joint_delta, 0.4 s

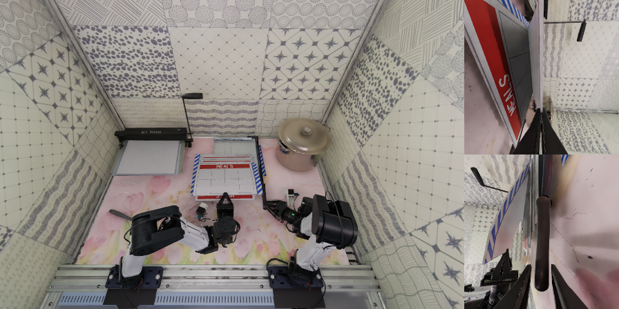R joints -17 98 12 47 -67 42, 274 -224 47, 56 79 -26, 1 -31 -95, 32. L joints -72 118 49 62 -72 -96, 280 -34 122, 100 1 -7, 7 0 100, 3. Camera -121 -52 888, 64 -1 -77, 0 -100 1

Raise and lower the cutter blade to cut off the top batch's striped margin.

R510504499506510512499 L503467487526501531498
